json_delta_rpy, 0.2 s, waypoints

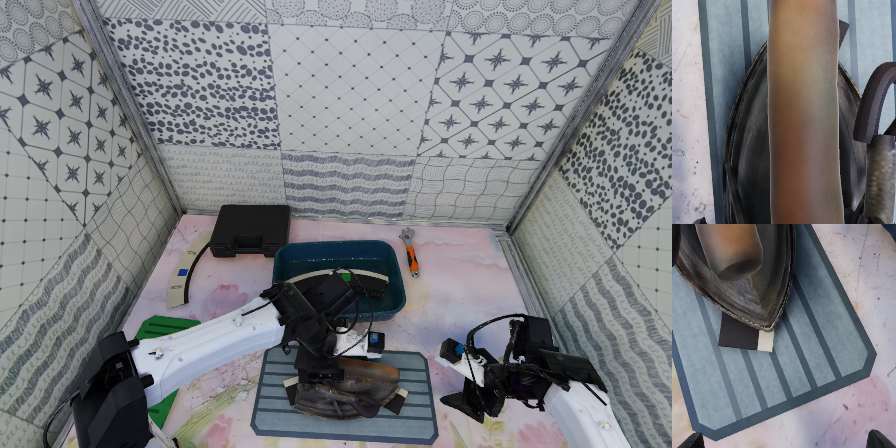R 184 -227 120, 21 57 -79, 93 -37 -2, 78. L 213 -1 132, 0 -40 -92, -100 6 -3, 70. Camera -55 14 820, 69 1 -72, 4 -100 2

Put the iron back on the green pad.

{"right": {"position": {"x": 0.0, "y": 0.2, "z": 0.2}, "rotation": {"roll": 0.1, "pitch": 0.0, "yaw": 0.0}}, "left": {"position": {"x": -9.4, "y": 20.6, "z": -16.0}, "rotation": {"roll": 6.1, "pitch": 2.2, "yaw": 0.5}, "grip": 0.81}}
